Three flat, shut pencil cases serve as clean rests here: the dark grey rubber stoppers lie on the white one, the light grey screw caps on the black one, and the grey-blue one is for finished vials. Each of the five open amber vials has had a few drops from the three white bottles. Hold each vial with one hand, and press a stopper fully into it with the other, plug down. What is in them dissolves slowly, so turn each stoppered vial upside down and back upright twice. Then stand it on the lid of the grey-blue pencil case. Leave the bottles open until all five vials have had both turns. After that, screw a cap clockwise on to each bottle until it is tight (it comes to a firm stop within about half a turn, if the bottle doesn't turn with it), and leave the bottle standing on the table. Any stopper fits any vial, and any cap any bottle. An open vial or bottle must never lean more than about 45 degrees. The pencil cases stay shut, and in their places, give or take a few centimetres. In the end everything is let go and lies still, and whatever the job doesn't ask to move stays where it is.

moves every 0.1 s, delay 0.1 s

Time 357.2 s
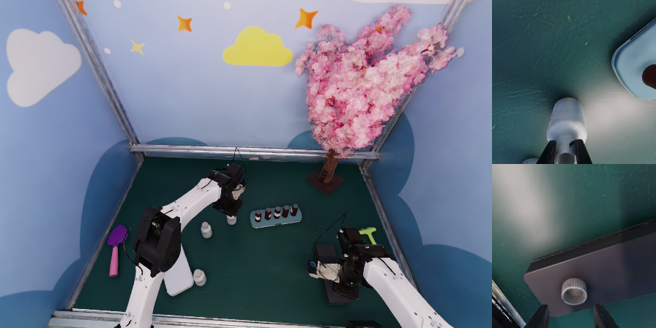C547 R576706307501600500533500594038 L486702373510598516588499452017

R500514502 L499494500
R500510502 L499492495
R500505503 L499490491501499499490
R500502503 L498488483
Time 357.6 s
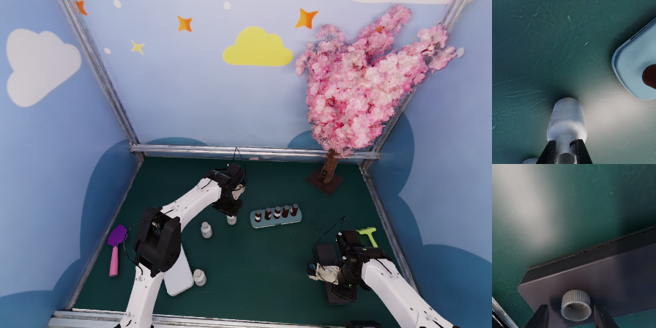C547 R576710307501600500534500594038 L486703373510598515588499452018

R500501502 L498484476
L497485472
L498485472503498498490
L498488474503497497490
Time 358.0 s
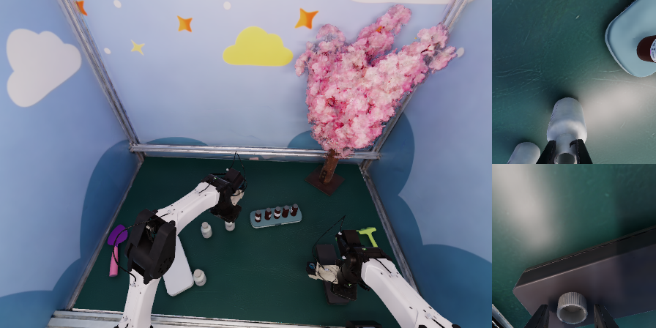C547 R576710308501600500534500594038 L485702365509599513587499451018

L498489475504497497490
L498493476503497497490
L498495478503497498490
L498496482503497498490
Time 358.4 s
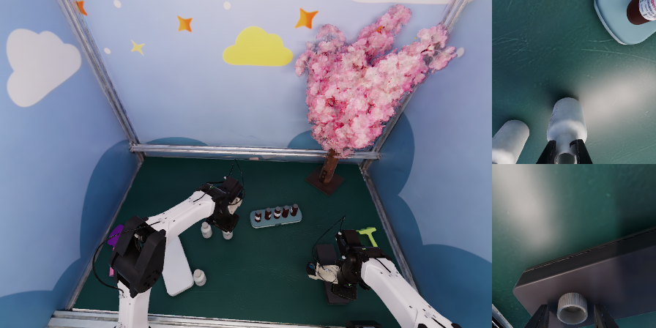C547 R576710308501600500533500594038 L483701356509599513587498451018

L498497485502498498490
L497496488502498499490
L498495490502498499490
L498495490502498499490
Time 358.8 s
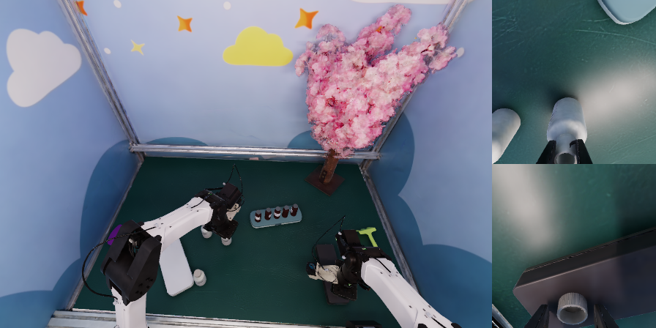C547 R576710308501600500533500594038 L482702351509599513587498451018

L498495493502498499490
L498495496502498499490
L499495498503498499490
L498496498502498499490
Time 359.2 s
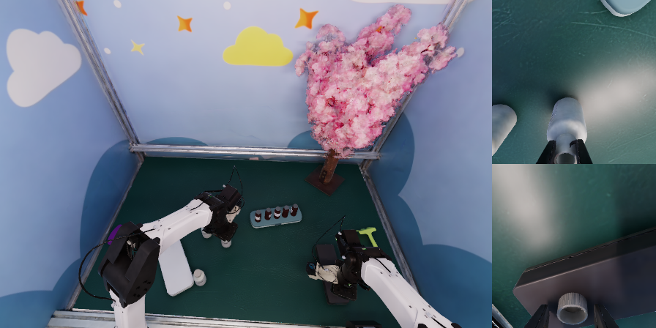C547 R576710308501600500533500594038 L482703350509599513587498450018

L498498498502498499490
L498499498502497499490
L498500498502497499490
L498502497
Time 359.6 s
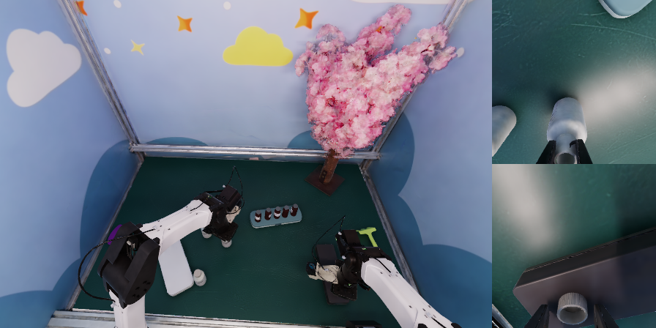C547 R576710308501600500533500594038 L482703350510599514587498451018

L498502497
L497502497
L497502497
L497502496
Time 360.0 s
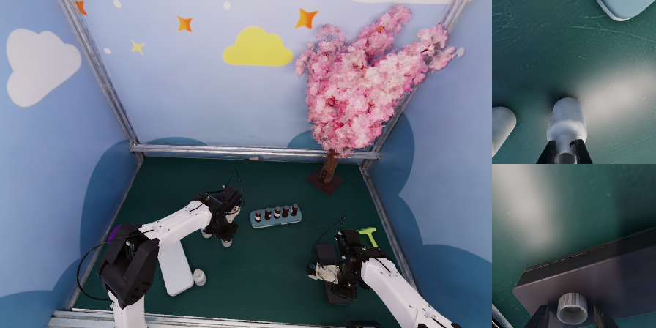C547 R576710308501600500533500594038 L483703350511598515587498451018

L497502496
L497502496
L497502496
L497502497
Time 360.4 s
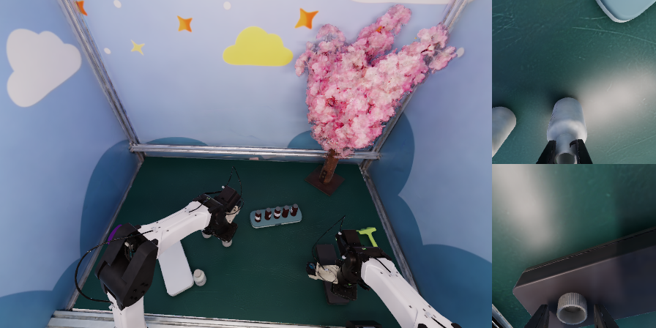C547 R576710308501600500533500594038 L482703350511598516587498452018

L497502497
L498502498
L498502498
L499501498
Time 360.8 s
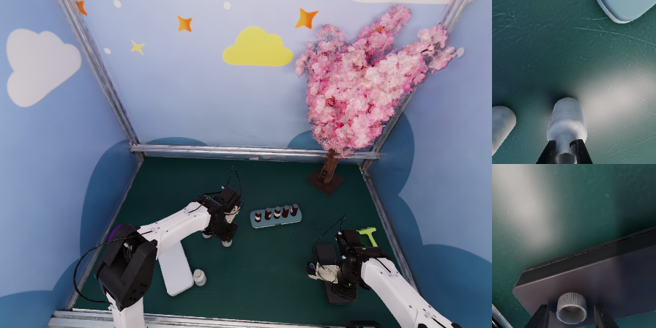C547 R576710308501600500533500594038 L482703350511598516588498453018

L499501498
L499501498
L499501498
L498502498
L499501498
L499501498
L499501498
L499501498
R500500499500500500462 L499501499499501501525
R500500499500500500462 L499501499499501501525
R500500499500500500479 L499501499499501500521
R500500499500500500479 L502498504
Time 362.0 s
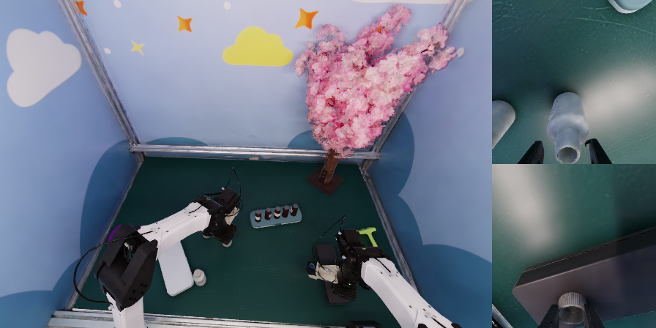C547 R576710308501600500533500594022 L481703348509599514588498453041

R500500500500500500479 L504498506
L504498506
L504498506
R499493501 L503483505502500498500
R498486503501501501490 L503468505502499497500
R498483504 L503462504502499497500
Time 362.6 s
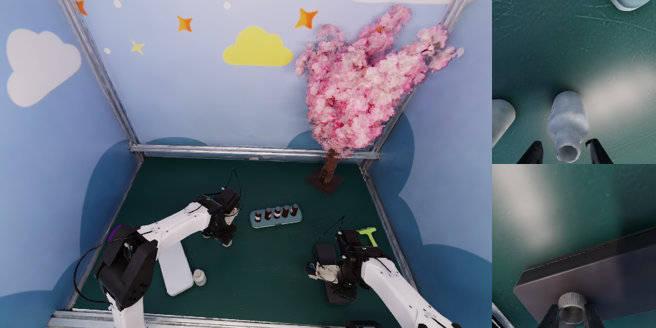C547 R576709308501600500533500594022 L481702349509599514588498452042

R491484513505504504490 L501460502501494494500
R485487519507507507490 L498461498501490491500
R477491529510510510490 L497463498501485487500
R472493538513511513490 L498464500502482483500
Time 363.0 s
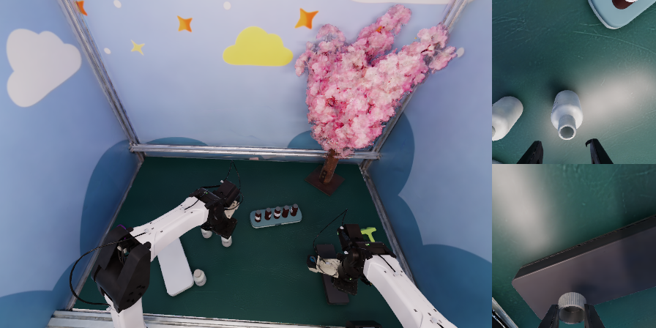C547 R574704312498600505537496593022 L482694350513598516590495456042

R474496535512510512490 L500472500502484485500
R473494538513511514490 L500478498500484484500
R469491542514511515490 L502480499500484483500
R471490539513509514490 L502481501500485484500
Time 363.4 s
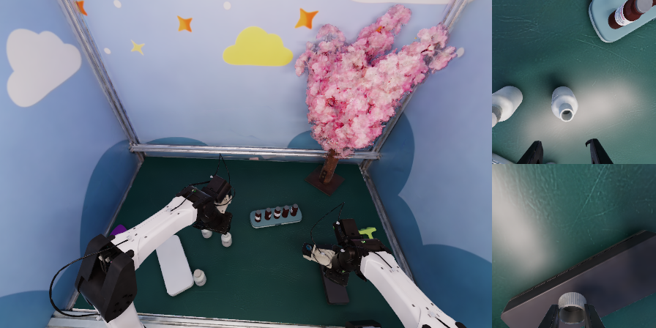C547 R569703320490598515546491588022 L481688350522596518594484469042

R468488541513509516490 L502476502502485483500
R466486541513509518490 L503474502502484482500
R468486538512508517490 L502476501502486483500
R465483538512508518490 L502474502502485482500
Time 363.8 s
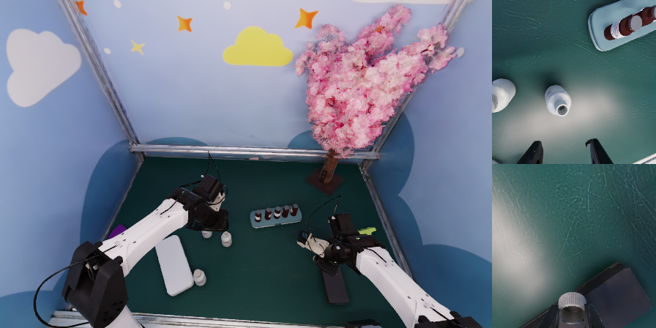C547 R560701331479594527556489582022 L480683349533592521594470485042

R463480539512508520490 L502474502501485481500
R465480536511506519490 L502476502501487483500
R463478536511506520490 L502474502501486481500
R460475536511505522490 L502473501501486480500
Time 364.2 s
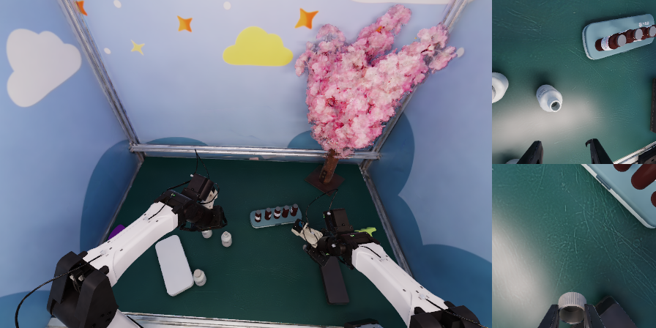C547 R554698338469589534562492578022 L480680349541588524591459496042

R462476533510504520490 L502474500501487482500
R461472532510504522490 L502471501501487481500
R458469532510503523490 L502470500501487479500
R461470528509502521490 L501474500500489481500
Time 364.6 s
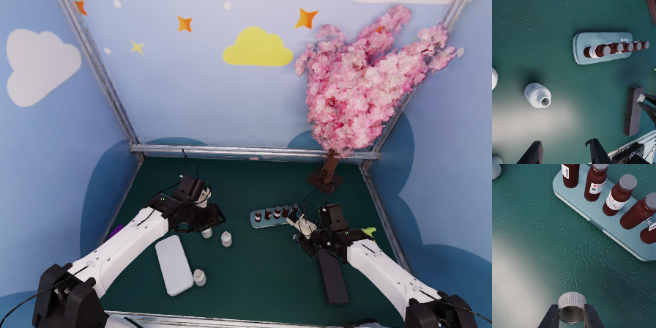C547 R544693346456579542567499574022 L479674349551581529583445509042

R459468527509501523490 L501471499500489480500
R457465526508501524490 L502469499500489479500
R461467523507500522490 L501472497500490481500
R459463521507499523490 L500470496500490479500
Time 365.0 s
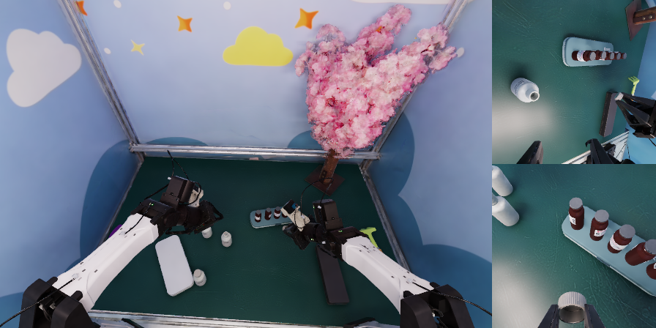C547 R534688351443569545568508573022 L478669348559574533572433520042

R457460519507498525490 L500468496500490478500
R461463516506497522490 L500471496500492480500
R460461514506496523490 L500468495500492479500
R458458512505495524490 L500467493499492477500
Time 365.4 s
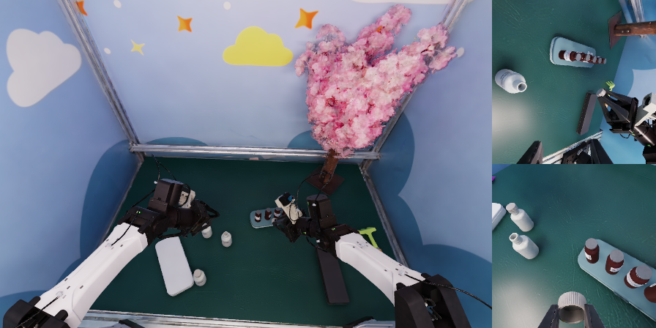C547 R525681355432557546565519573022 L476664346567565537558424529042

R463461509505495522490 L499470493499493480500
R461459506504493523490 L499467491499494478500
R460456503504492524490 L499466489499494476500
R465460502504493521490 L499471490499496479500
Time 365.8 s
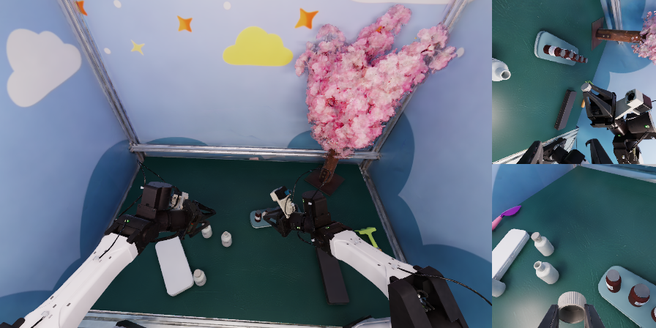C547 R515674356421544543558531576022 L474658343574554540540417538042

R464457498503491522490 L499468487499496478500
R463455495503489523490 L499465485498497476500
R468460496503490520490 L499470486499498480500
R467459491502488520490 L498467482498499478500
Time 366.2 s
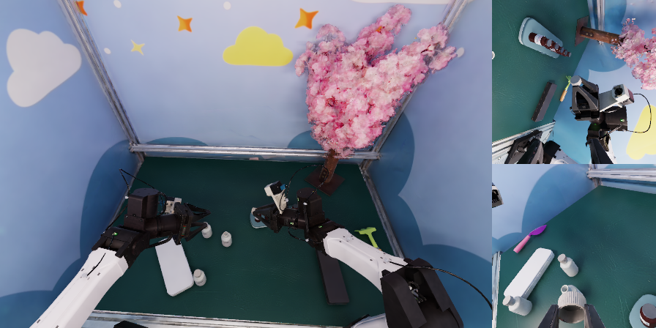C547 R505667355411530535545542579022 L472653339580542543522413544042

R467456487501487521490 L498467478498500476500
R472461489503489518490 L498473481498500480500
R472461483502486518490 L499471476497502479500
R471460480501484519490 L499469473496504477500
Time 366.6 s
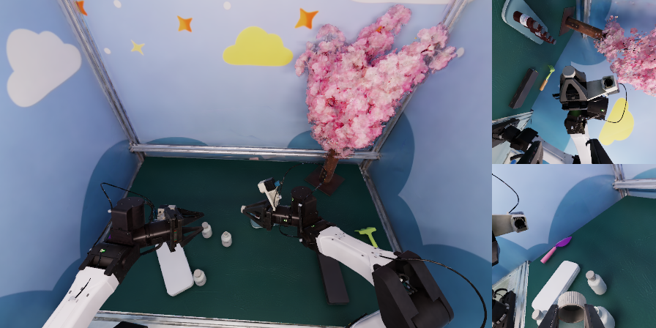C547 R499661352405519527533549581022 L471648335585531544506413549042

R476465483502487516490 L498476477497504482500
R476464477501485516490 L506477478496508483500
R477462473500483516490 L512479480494511485500
R481468478502485513490 L511486485495509488500
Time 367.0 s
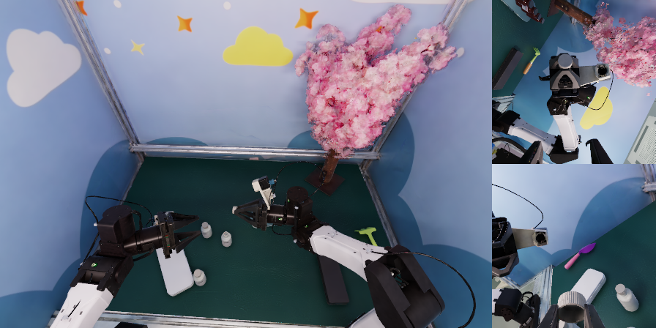C547 R491654347401508514516556582022 L470643329590519540493416554042

R481469473501483513490 L507488489498507492500
R483470469500481513490 L505489492501505495500
R485474473501484511490 L503489493502504497500
R487476472502484510490 L503491494503503497500
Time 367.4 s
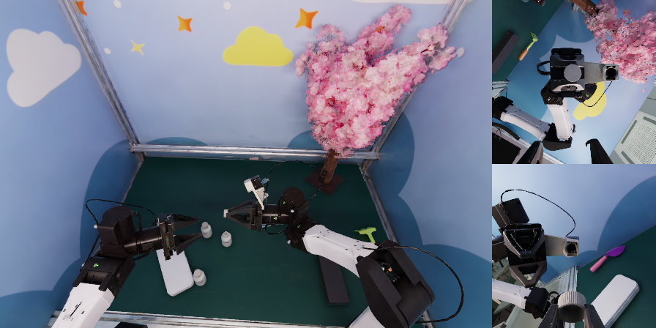C547 R485648340400498497497560580022 L471642327592515536490420560042

R489478473502486509490 L503491494503503498500
R489479473502486508490 L502493495503502498500
R491484478503489507490 L501495496
R491486483503492506490 L501498498
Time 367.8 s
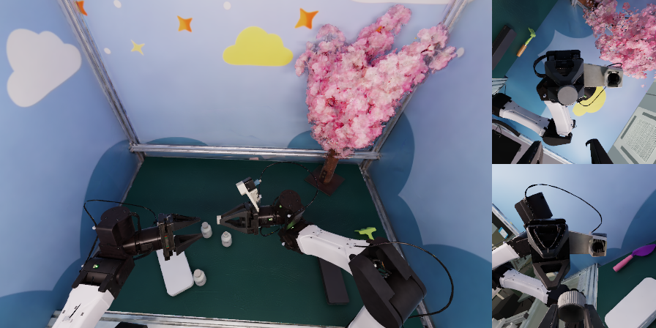C547 R482644333402493483483562577022 L472640326593513534490419558042

R490488487503494506490
R489489488503495505490
R490490490504496505490
R491490491504497505490
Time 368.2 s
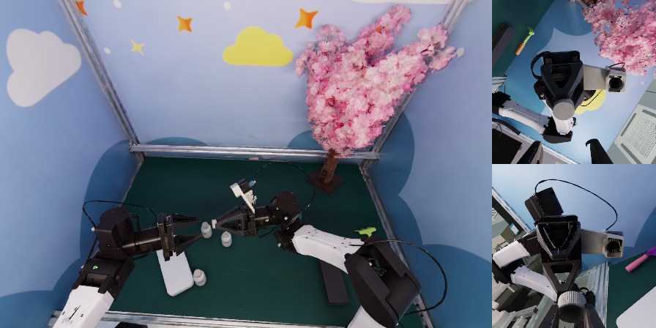C547 R479642329403491477476562575022 L472639326594512533490419558042

R491491491504498505490
R490492491503498504490
R491492493503498504490
R493493496503499504490
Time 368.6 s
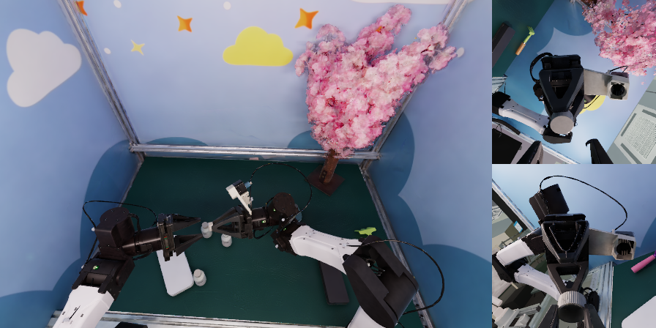C547 R477642327404490474474561574022 L472639326594512533490419558042

R495494499503500504490
R496496499502500503490
R497495499503500504490
R497495498503500504490
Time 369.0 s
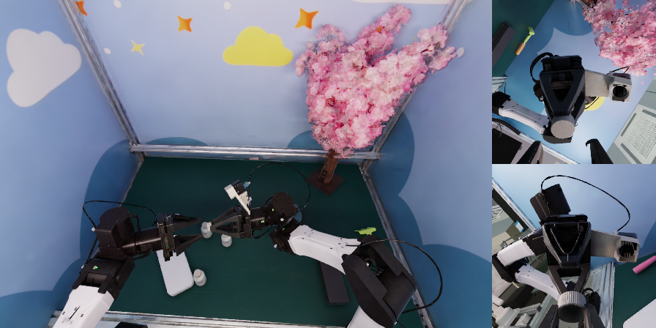C547 R476641326404490473473561574022 L472639326594512533490419558042

R497495498503501503490
R498495499502501503490
R499496501
R500497502
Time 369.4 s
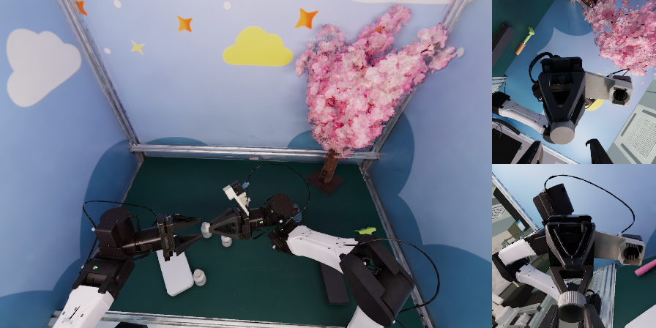C547 R476641325405488473471559575022 L472640326594512533490419558042

R500499502
hold
hold
hold
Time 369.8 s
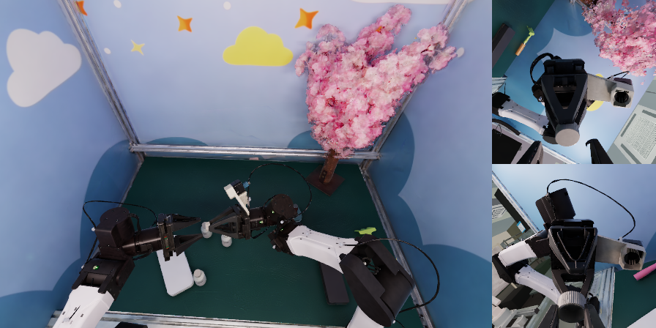C547 R476640326404487473471558576022 L472640326593512534489419558042

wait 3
L503500501499501500500
L505500501499503500500
L508500503498504501500
L508499504498504501500
L509496504499504500500
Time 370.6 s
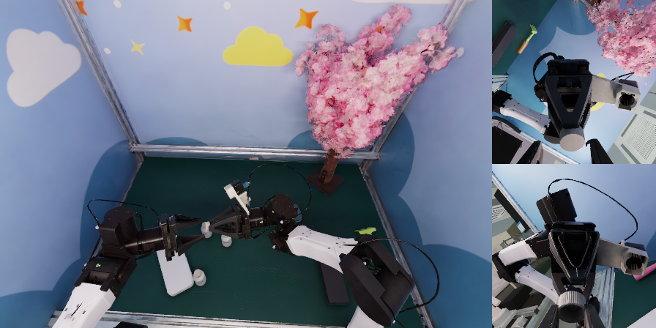C547 R476640326404487474471558576022 L474641326594513531491421560042

L505493502
L503492502
L501490502
L501490502
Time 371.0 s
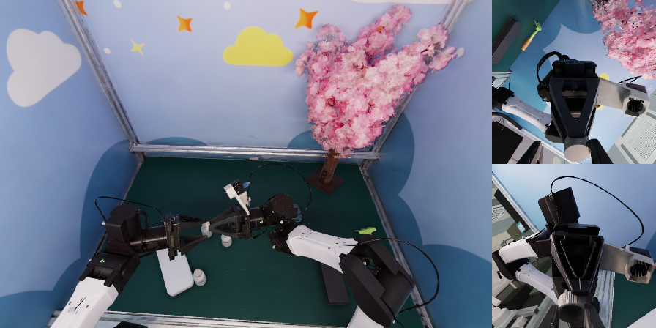C547 R476640326404487474471558576022 L475642326595514528493422562042

L501491502
L500491502
L500492502
L500495502
L500498501
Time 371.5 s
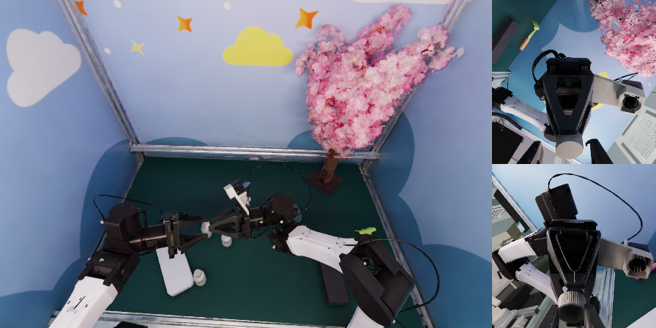C547 R475640326404487474471558576022 L476640326595514529493421561042

hold
hold
hold
L500500499500500500460
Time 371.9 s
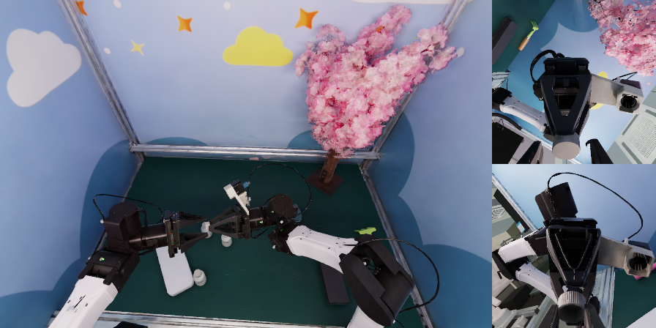C547 R475640326404487474471558576022 L476640327595513529493421561042

L500500499500500500460
L500500499500500500479
L500500499500500500479
L500500499500500500479
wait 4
R500501500500500499531
R500501500500500499531
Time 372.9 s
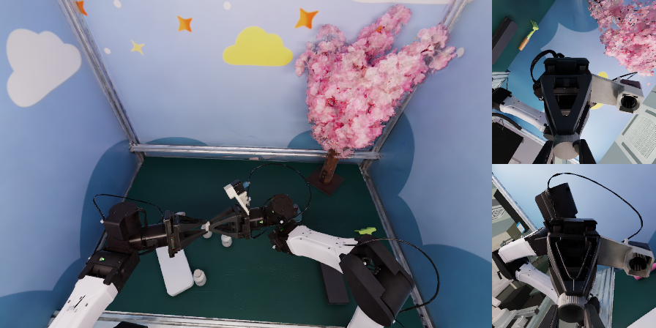C547 R475640326404487474471558576024 L476640327595513529493421561022

R500500500500500500525
hold
R501498499
R501498499
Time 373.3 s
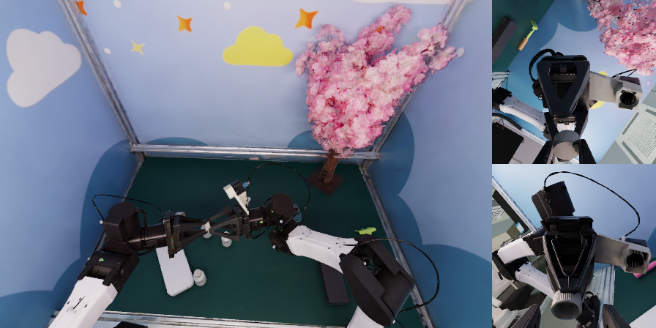C547 R475640326404488474472560575052 L476639326595513529493421560022

R514501504 L494499500
R528503510501501501500 L489497500
R534504512 L487495499
R523502512499506503500 L481487504499501501490
R508500508499510506500 L476481509498501501490
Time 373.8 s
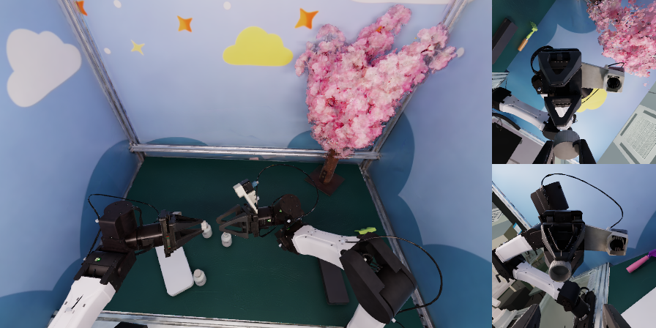C547 R482644331403488477475561575052 L472638327595513530492421561022

R491504507498516506500 L480488519493500504490
R480507512497522506500 L489502522486499505490
R475513516497526504500 L501519523480498508490
R475520520498530501500 L507530524476495510490
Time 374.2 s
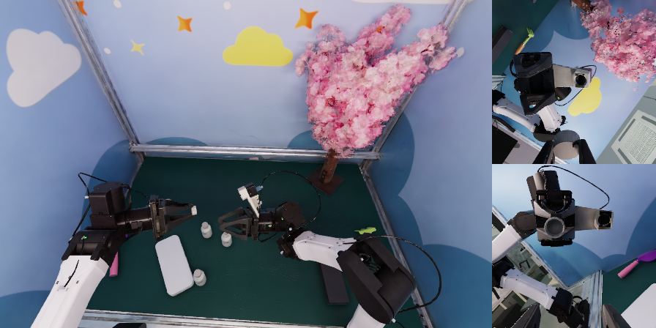C547 R480647332402485490483563576052 L467632335593518531493424564022

R479528524499532498500 L510536525476493513490
R483533524499533494500 L510539526476491515490
R488538523500532491500 L508541525476490517490
R492541521501532489500 L508542523476489519490
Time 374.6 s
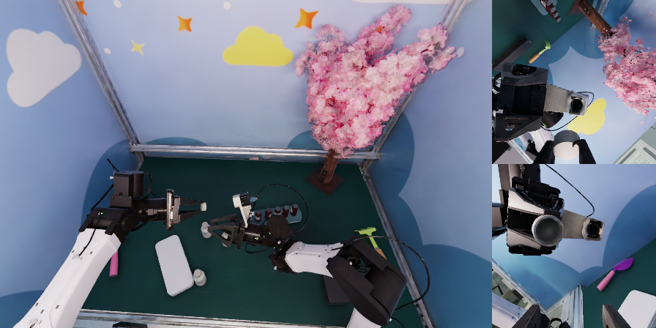C547 R473656335403488519507565575052 L472642343588537528500440580022

R497543519503531486500 L506545520477490520490
R501544517504530484500 L505546517477490522490
R507542514506528482500 L504548514478490523490
R510542512506527481500 L503549511478490524490
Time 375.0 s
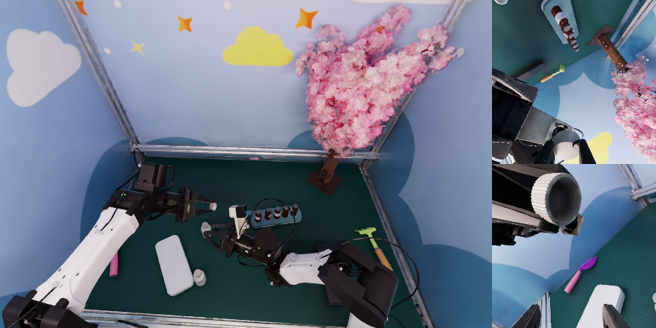C547 R471667338409499541532562572052 L477651349579556526504453588022

R514542509507525480500 L502549507480491525490
R516541507508524479500 L500549505480492526490
R520539504508523478500 L499548502482493528490
R522537503509522478500 L497547500483493529490
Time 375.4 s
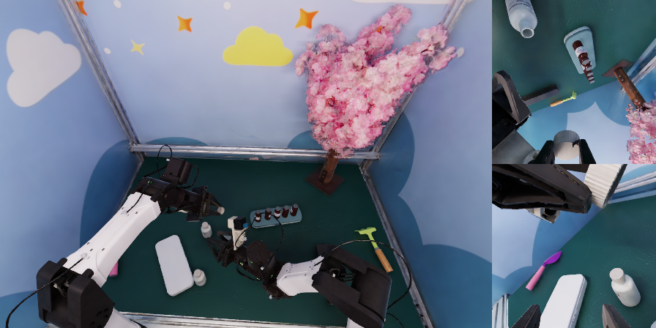C547 R474680338421513560557550565052 L481663352563575519509468594022

R525534501510521477500 L495546497484494530490
R527533501510520476500 L493545495485494531490
R529529499511519476500 L491544493487495532490
R530526498511518476500 L489542491488496532490
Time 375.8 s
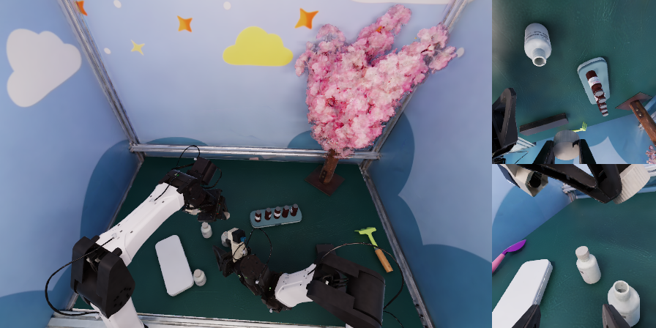C547 R480690336437524574577530556052 L484674354542590513513480597022

R529526499510517477500 L487540490490497531490
R526524501509515480500 L486536490491497529490
R521519503507512485500 L484529490493497524490
R515516505505508490500 L484524491494497519490
